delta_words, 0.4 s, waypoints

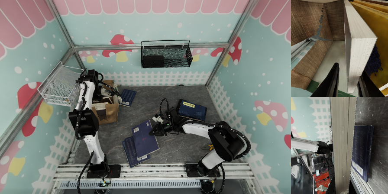R 36 768 324, -89 39 -24, 39 92 5, 13. L -340 692 565, -13 96 24, 16 26 -95, 26. Camera 890, 0 77 64, 100 0 0

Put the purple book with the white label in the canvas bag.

R right 2 up 78 away 84 tipnear 6 cw 14 tipleft 7 close 13 L right 11 up 49 near 37 tipaway 8 tipleft 1 open 1
